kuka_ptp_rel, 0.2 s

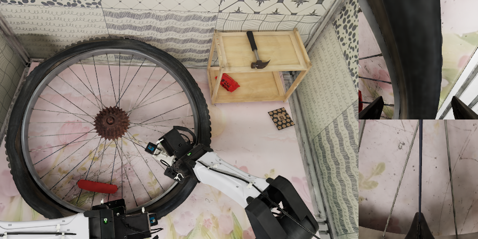R joints 42 97 59 -31 3 -26, 280 -70 54, 28 18 -94, 89 -42 18, 3. L joints -77 84 47 -53 -15 0, 90 92 57, 22 4 -97, -95 -22 -23, 92. Camera 5 -56 881, 48 -3 -88, 2 -100 4

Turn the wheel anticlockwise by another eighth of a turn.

R: PTP_REL {A1 -4.16, A2 2.19, A3 4.06, A4 -2.40, A5 -2.32, A6 -9.80}
R: GRIP(0.0)
L: PTP_REL {A1 0.01, A2 -0.17, A3 -0.34, A4 0.20, A5 0.10, A6 0.14}
L: GRIP(93.0)
